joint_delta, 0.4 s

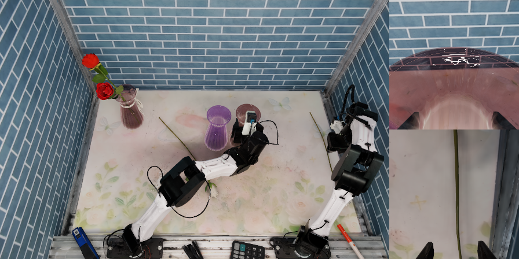R joints -27 119 103 -73 0 -23, 363 -489 91, 1 -1 -100, -6 -100 0, 41. L joints -56 132 98 18 -53 -12, 448 -119 179, 99 -4 -16, -4 -100 -1, 68. Camera -224 94 1158, 54 0 -84, 0 -100 0

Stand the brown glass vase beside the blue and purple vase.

R495521417599497485495 L503502471550506505483
